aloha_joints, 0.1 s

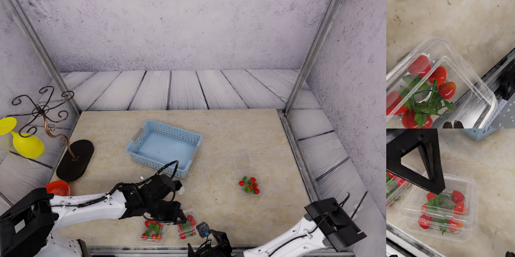R joints 112 66 31 -46 53 78, 61 -91 103, 72 39 -58, 48 -88 1, 79. L joints -57 86 45 -15 25 -50, 134 -27 76, -8 -64 -76, -24 -73 64, 0. Camera -131 -67 874, 66 0 -75, 0 -100 -1
[-0.990, 1.508, 0.777, -0.255, 0.429, -0.869, 0.00, 1.955, 1.150, 0.535, -0.798, 0.922, 1.358, 0.91]

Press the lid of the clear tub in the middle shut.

[-0.992, 1.518, 0.772, -0.234, 0.432, -0.869, 0.00, 1.955, 1.150, 0.535, -0.797, 0.922, 1.358, 0.92]
